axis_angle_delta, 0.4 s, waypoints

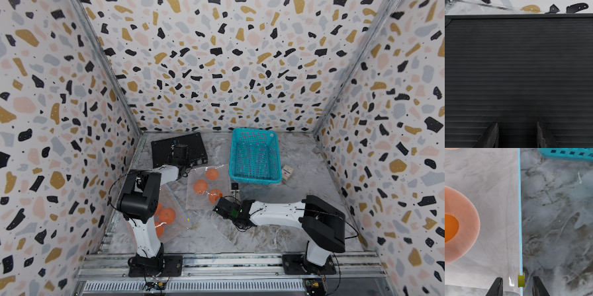R 230 -6 47, 57 5 -82, 2 -100 -5, 25. L 495 272 76, 77 22 -60, 28 -96 0, 32. Camera -105 64 882, 64 -3 -77, -1 -100 2

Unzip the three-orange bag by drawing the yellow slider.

right position: 0.1 -0.1 -0.3; rotation: -0.93 0.28 0.24 0.6; gripper: 2.5
left position: -0.6 -0.3 -1.1; rotation: -0.05 1.00 -0.02 1.8; gripper: 3.1
